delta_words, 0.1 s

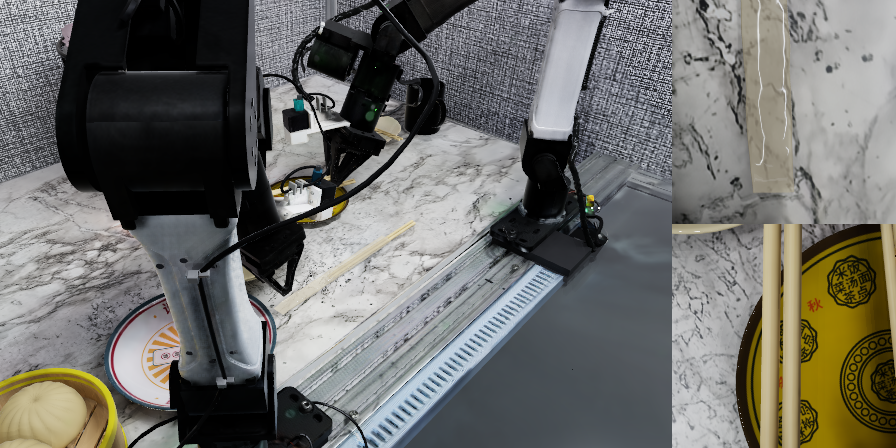R -1 439 774, -36 91 -19, -40 4 92, 9. L -77 453 538, 16 98 12, 70 -3 -71, 34. Camera 516, 0 57 82, 100 0 0

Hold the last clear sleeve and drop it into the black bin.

R left 45 down 7 near 50 tipaway 1 cw 7 tipleft 2 close 9 L left 20 up 8 near 16 tipaway 3 tipright 1 open 1
